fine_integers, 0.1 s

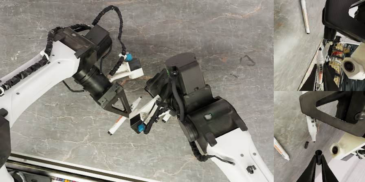R 338 -18 127, 28 47 -84, 43 72 55, 13. L 258 36 114, -48 -77 -43, -20 -38 90, 13. Camera 233 9 748, 13 2 -99, 20 -98 1
33761,-1759,12741,7582,27756,8253,1347,25765,3580,11385,19651,-5265,-3736,1291

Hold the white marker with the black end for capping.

33721,-1751,12613,7571,27785,8236,0,25870,2992,12452,19111,-5064,-3698,0
